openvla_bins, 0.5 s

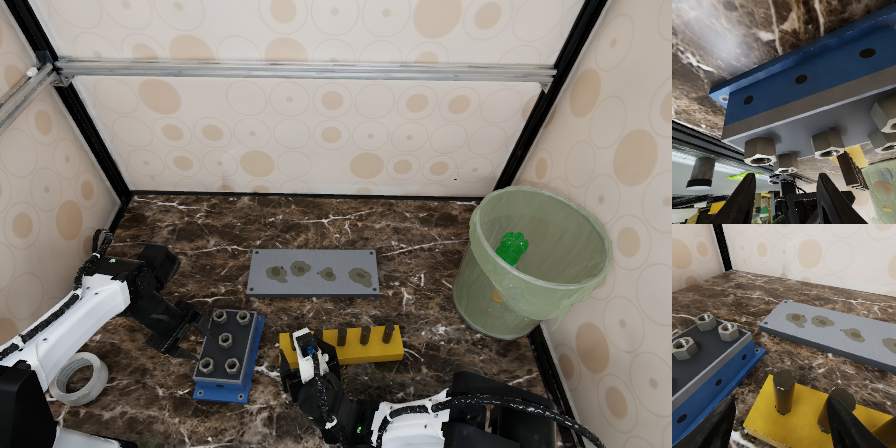R -74 252 788, -42 -50 76, 90 -31 30, 69. L -275 247 783, 43 67 61, 46 -74 49, 44. Camera 881, 3 -65 -76

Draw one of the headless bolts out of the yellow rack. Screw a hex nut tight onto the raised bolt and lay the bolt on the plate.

128 128 128 128 128 128 187 128 128 128 128 129 128 116
